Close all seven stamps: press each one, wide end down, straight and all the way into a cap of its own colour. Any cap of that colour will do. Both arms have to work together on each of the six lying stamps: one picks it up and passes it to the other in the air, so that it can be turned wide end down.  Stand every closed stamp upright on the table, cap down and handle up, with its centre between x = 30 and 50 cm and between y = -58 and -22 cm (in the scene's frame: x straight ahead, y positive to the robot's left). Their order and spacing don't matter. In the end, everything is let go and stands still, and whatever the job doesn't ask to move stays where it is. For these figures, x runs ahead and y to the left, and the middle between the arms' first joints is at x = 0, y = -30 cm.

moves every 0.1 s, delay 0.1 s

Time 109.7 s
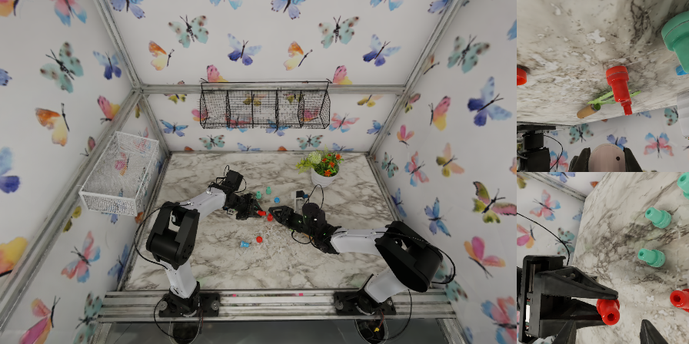C551 R517693357425532557548586515046 L506702359571570502514483597026

R498491503502503504500 L500485505505499495490
R498491503502503504500 L500487504505500496490
R498491503502502503500 L500492503503500498490
R498492503502502503500 L500497501
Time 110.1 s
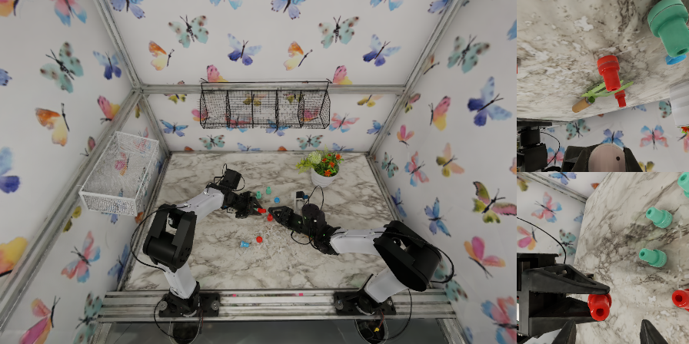C551 R517692357425531558547587515046 L506699360573568505513479597026

R498493502501502502500
R499494502
R499496501
R500496502
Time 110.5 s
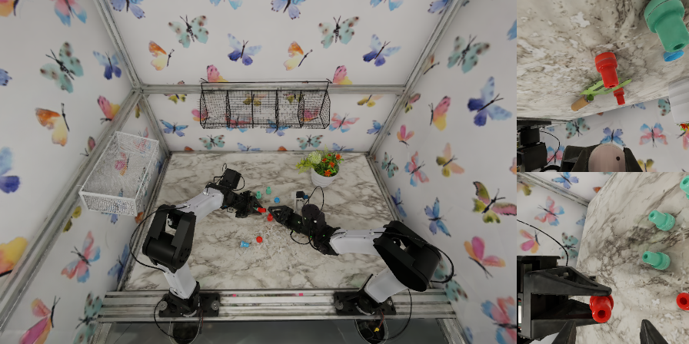C551 R517691357425530559546587514046 L506698360574567506513478597026

R499496501
R499496501
R499496501
R499496501
R499496501
R499497501
R499498500
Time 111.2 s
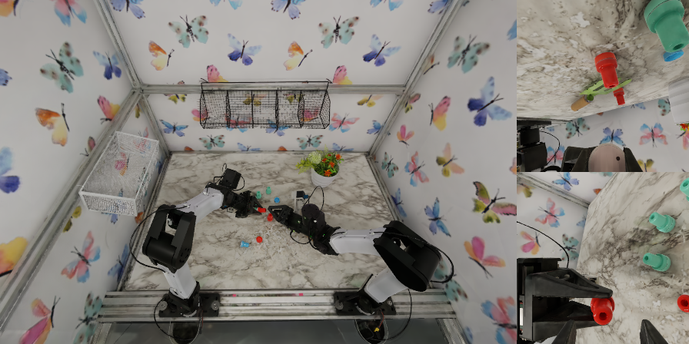C551 R516691357425530560546588514046 L506698360574567506513478597026

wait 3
R496500502501501501500
R492499504502502502500
R483506504501501501500
R476514505
